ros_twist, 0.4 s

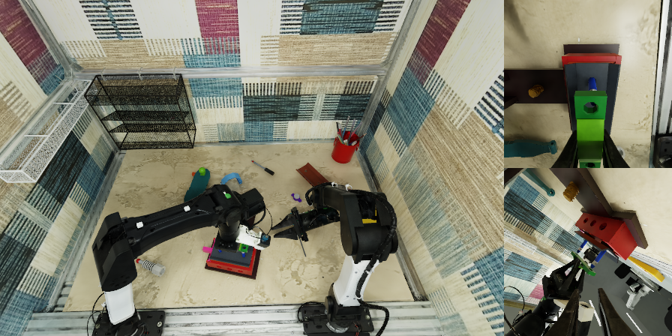R 230 -141 124, -17 94 -29, -73 -32 -60, 22. L 190 2 133, 0 3 -100, -97 23 0, 23. Camera -122 -65 881, 63 0 -77, -3 -100 -2

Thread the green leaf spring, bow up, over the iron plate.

right_twist: {linear: {x: 0.000, y: 0.000, z: 0.000}, angular: {x: 0.00, y: 0.00, z: 0.00}}
right_gripper: {position: 0.022}
left_twist: {linear: {x: 0.000, y: 0.000, z: -0.009}, angular: {x: 0.00, y: 0.00, z: 0.00}}
left_gripper: {position: 0.000}
